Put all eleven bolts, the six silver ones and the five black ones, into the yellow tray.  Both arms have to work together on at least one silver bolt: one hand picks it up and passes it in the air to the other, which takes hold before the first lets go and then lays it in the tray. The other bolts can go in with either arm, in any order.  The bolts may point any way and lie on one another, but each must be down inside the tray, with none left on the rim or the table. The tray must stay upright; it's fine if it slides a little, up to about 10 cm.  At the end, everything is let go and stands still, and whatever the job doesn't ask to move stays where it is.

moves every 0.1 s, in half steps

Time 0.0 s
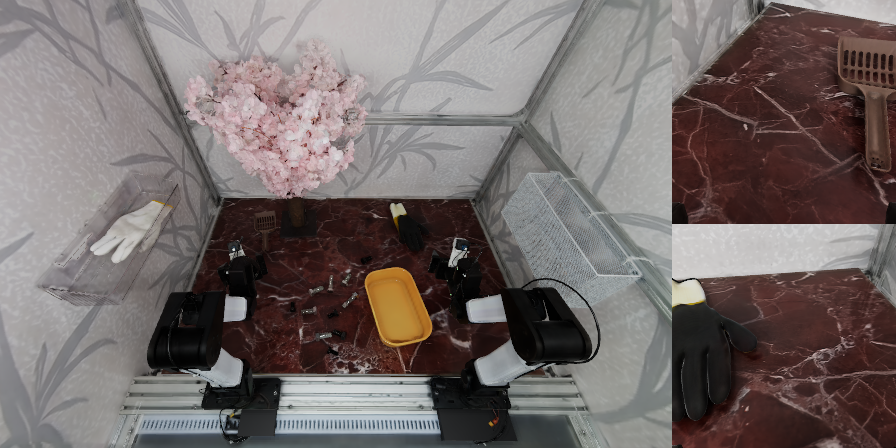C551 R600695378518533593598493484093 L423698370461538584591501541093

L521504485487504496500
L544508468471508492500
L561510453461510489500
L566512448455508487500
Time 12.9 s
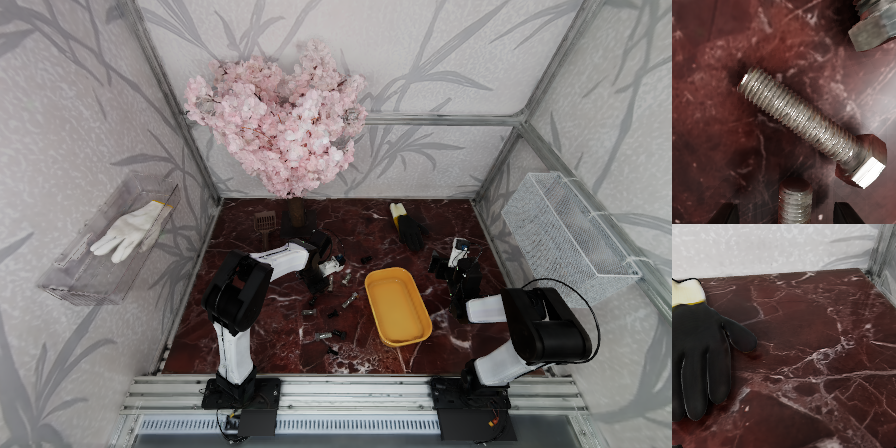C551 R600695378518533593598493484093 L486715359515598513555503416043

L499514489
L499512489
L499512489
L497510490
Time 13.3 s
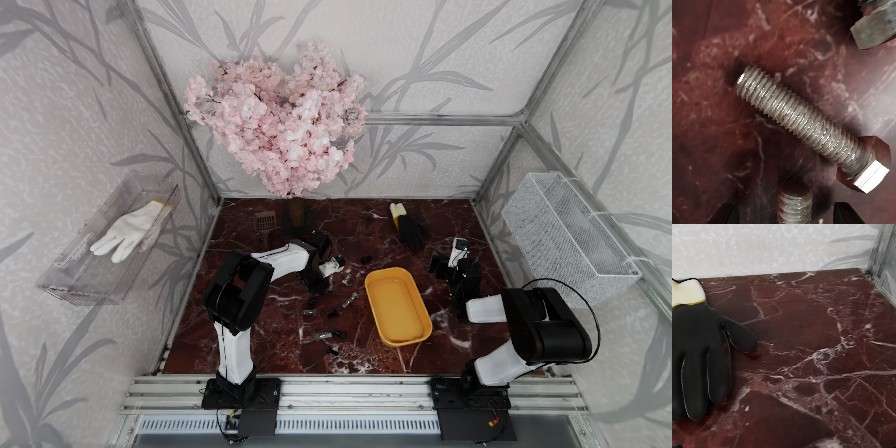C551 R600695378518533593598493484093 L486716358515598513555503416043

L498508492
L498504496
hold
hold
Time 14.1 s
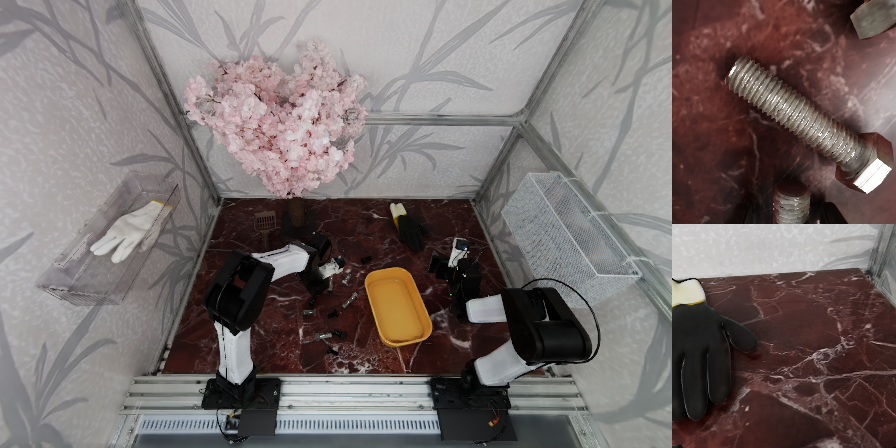C551 R600695378518533593598493484093 L486717358514598512555503416030

hold
hold
L501496502
L501496502500500500470
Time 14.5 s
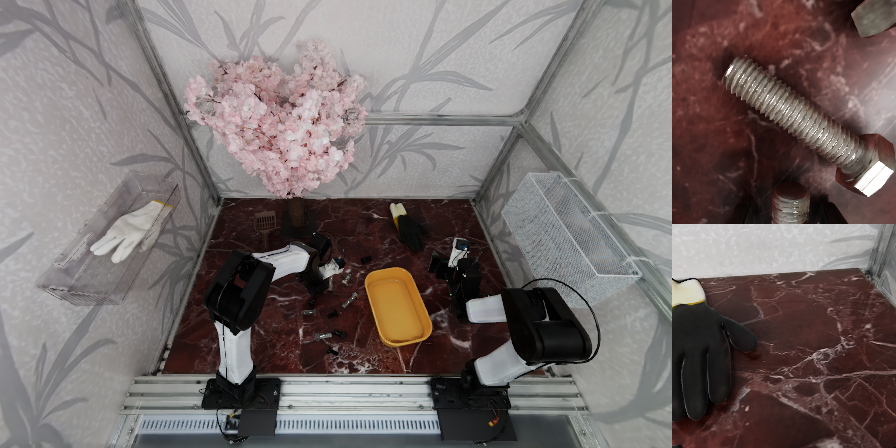C551 R600695378518533593598493484093 L486717358514598512555503416023

L501496502500500500470
L501496502500500500486
L501496502500500500486
L501496502500500500486
hold
L501496502
L502496504
L502496504
L502496504
L502496504
L502498504
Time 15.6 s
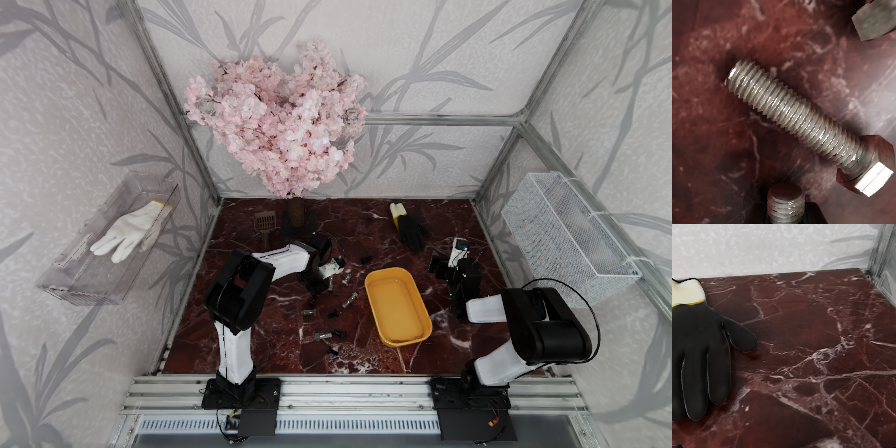C551 R600695378518533593598493484093 L486717358514598513555503416015

hold
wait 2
L503460501502502499490
L506418499503504501490
L541390497508510503490
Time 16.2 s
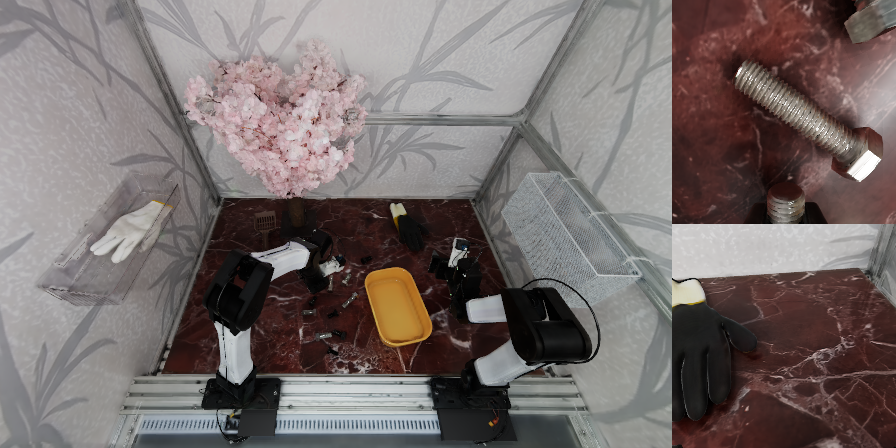C551 R600695378518533593598493484093 L486714358513598511555502416015

L572374492513518503490
L588398484511520503490
L580430477507514505490
L563456479505508509490
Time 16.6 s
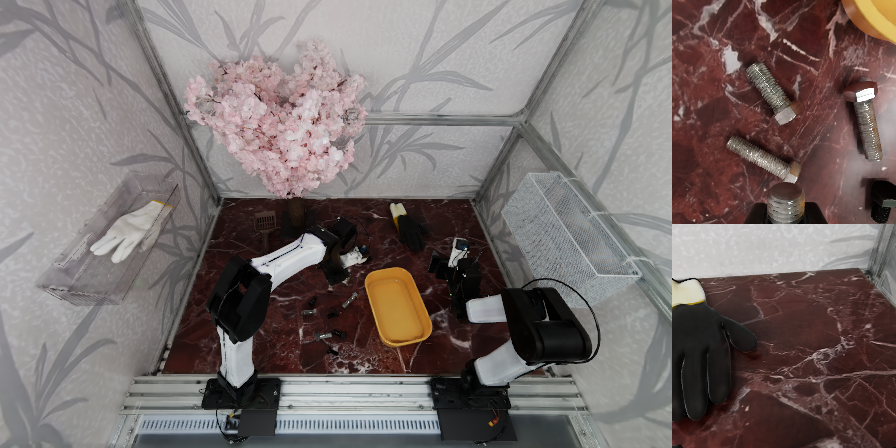C551 R600695378518533593598493484093 L504695358517597519542510410015

L538480483500504509490
L542490490500502509490
L552492491501504511490
L569486494505506509490
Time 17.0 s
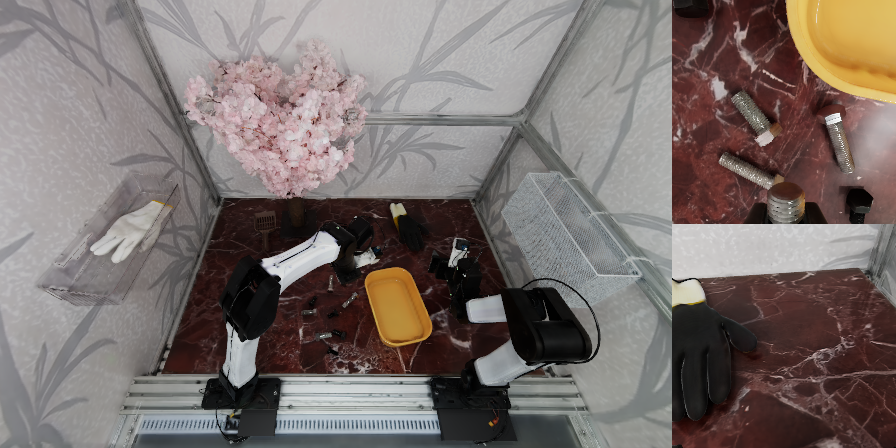C551 R600695378518533593598493484093 L513691357515597520538513408015

L561488491504506507490
L557490489504506507490
L557494493504504507490
L568494497506506508490
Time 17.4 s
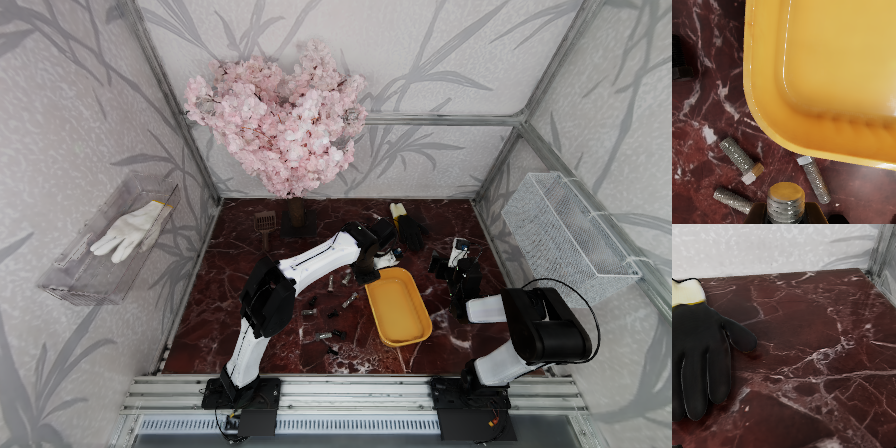C551 R600695378518533593598493484093 L525688356515596522532516406015

L553498498505504506490
L552520491504506507490
L550540492505506509490
L560556498506508508490
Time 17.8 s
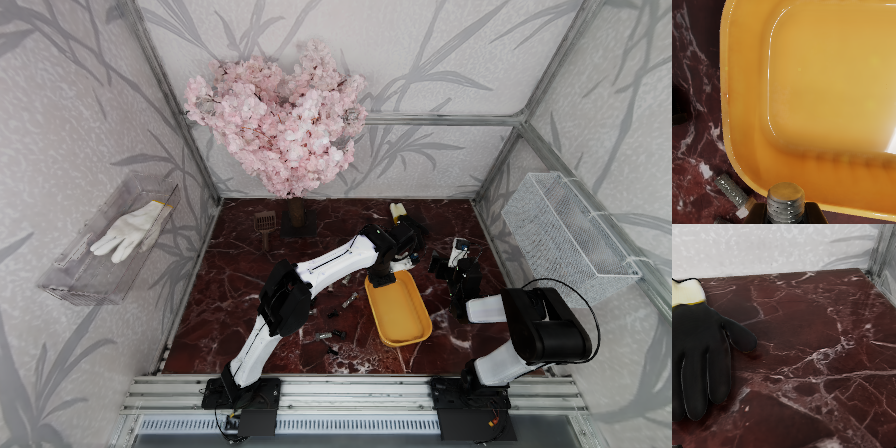C551 R600695378518533593598493484093 L536690355515596523526519405015

L542576503508506507490
L527582504509506504490
L513576507510504502490
L508554512507502501490
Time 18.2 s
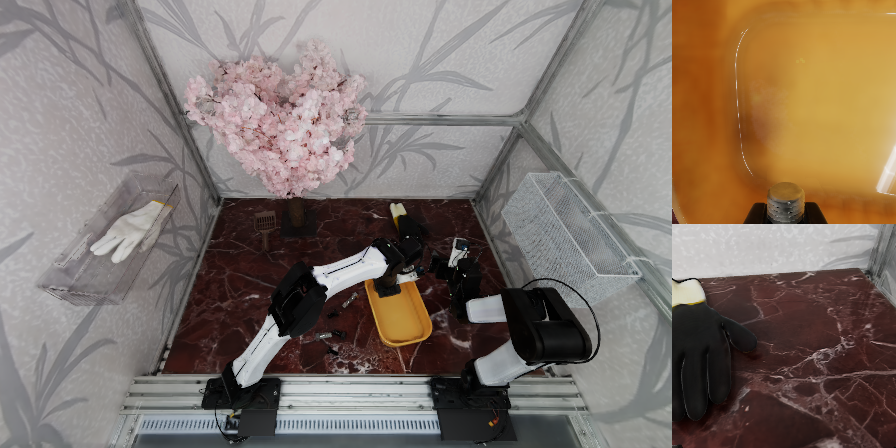C551 R600695378518533593598493484093 L540700353512596524521521405015

L509550513506502499490
L506548512506502499490
L502552508
L499552507
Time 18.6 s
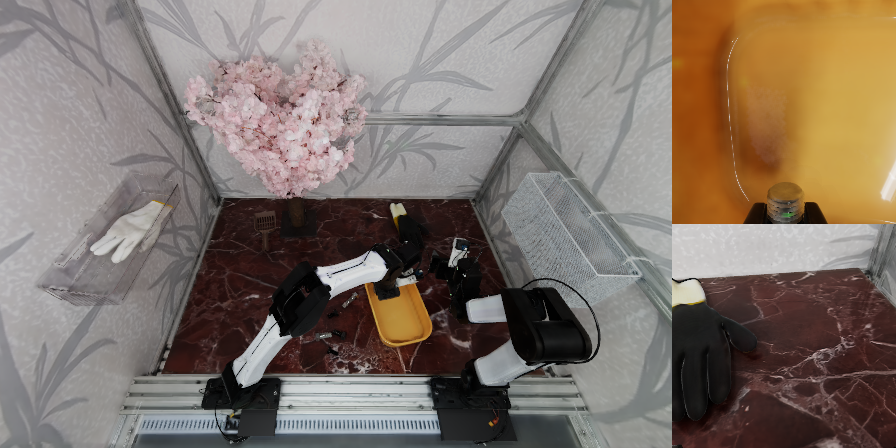C551 R600695378518533593598493484093 L541706354513596525521522405015

L502546508
L501540506
L498534505
L497534504
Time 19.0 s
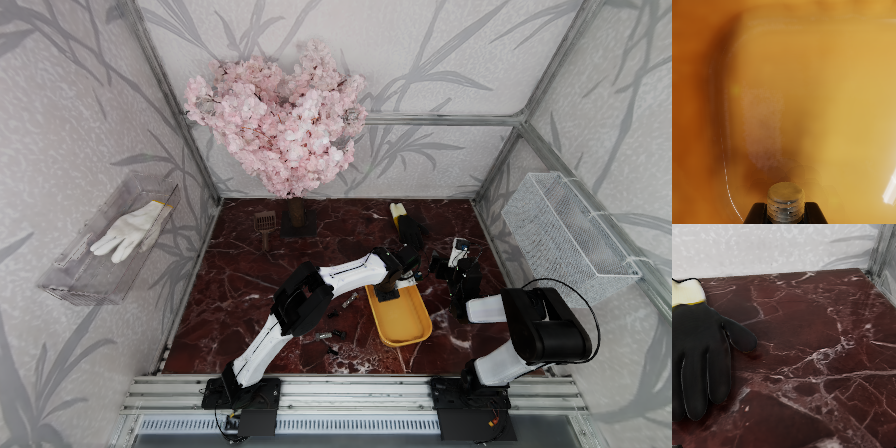C551 R600695378518533593598493484093 L541709354514596526521522405015

L497534504
L495538503
L495536503
L495530503
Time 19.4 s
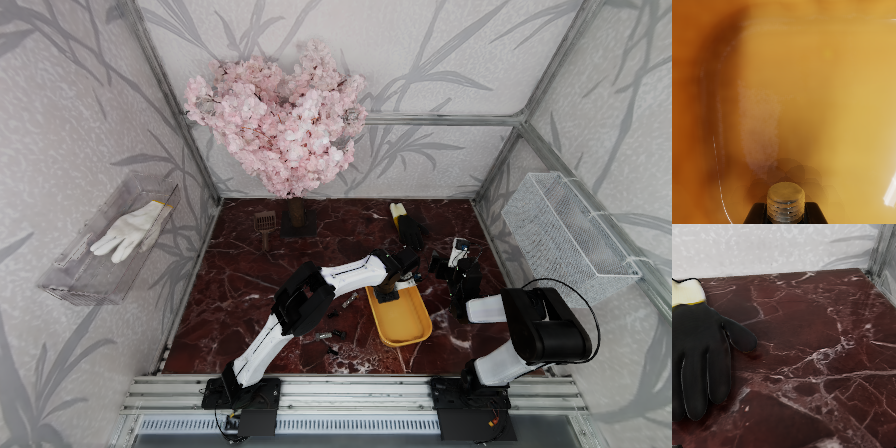C551 R600695378518533593598493484093 L541711354514596526521523405015

L495526503
L495522503
L494522501
L494518501
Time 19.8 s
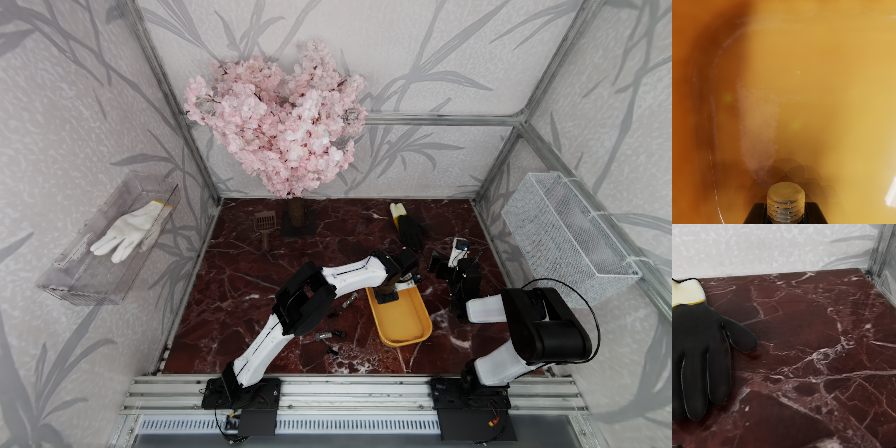C551 R600695378518533593598493484093 L541713354514596526521523405015

L496512502
L498504501
hold
hold
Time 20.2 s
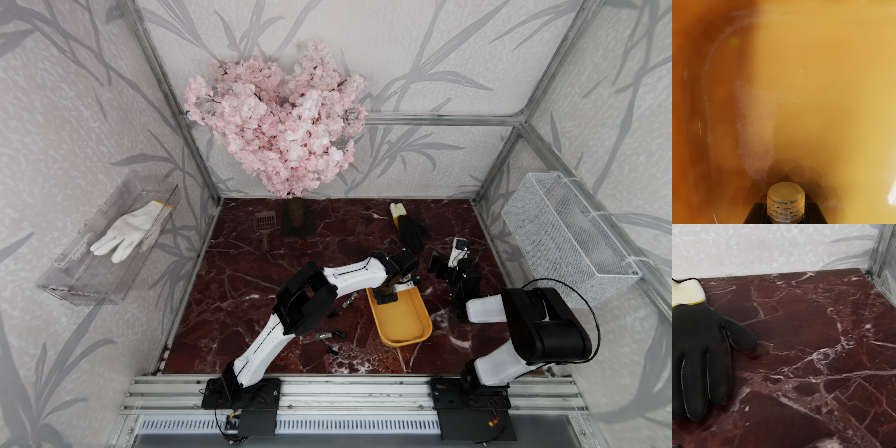C551 R600695378518533593598493484093 L541714354513596527521524405015

hold
hold
L499464498499496498514
L499428498497492499512
L486388498495478496510
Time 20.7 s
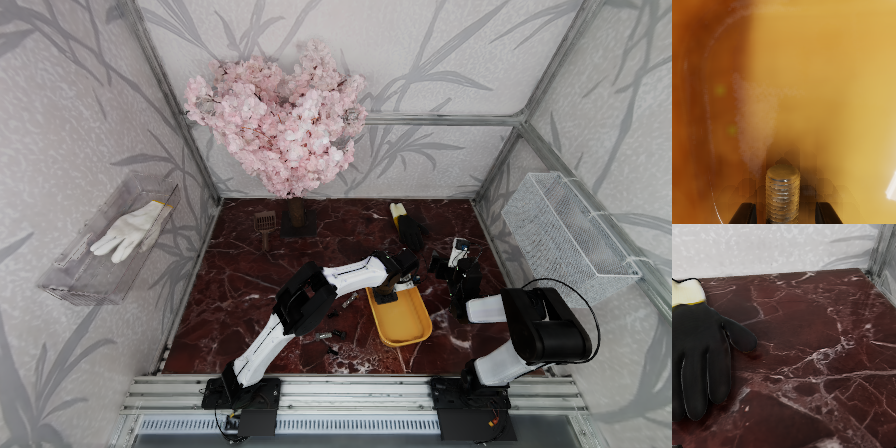C551 R600695378518533593598493484093 L541711354512596526521523405027

L477356498495466491500
L435362488491454491500
L402368485490448489500
L386398484488448490500
